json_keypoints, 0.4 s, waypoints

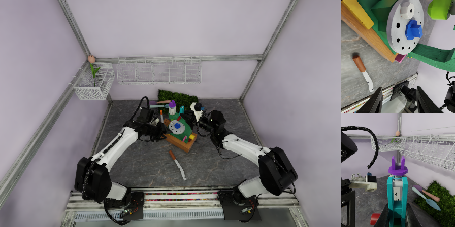R 367 -18 293, 55 84 1, 84 -55 0, 21. L 292 71 200, 18 -71 -69, 27 -63 72, 45. Camera -113 59 888, 63 -1 -78, -2 -100 0
{"right": {"points": [301.2, -118.0, 291.7, 350.1, -6.5, 293.0, 384.1, -28.9, 293.1]}, "left": {"points": [269.8, 155.6, 282.2, 300.3, 50.4, 223.5, 282.8, 91.6, 176.5]}}

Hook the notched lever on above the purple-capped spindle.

{"right": {"points": [301.1, -118.1, 291.7, 352.8, -8.5, 293.1, 381.3, -27.2, 293.2]}, "left": {"points": [245.6, 92.1, 230.6, 270.2, 33.9, 123.3, 235.4, 87.5, 106.6]}}
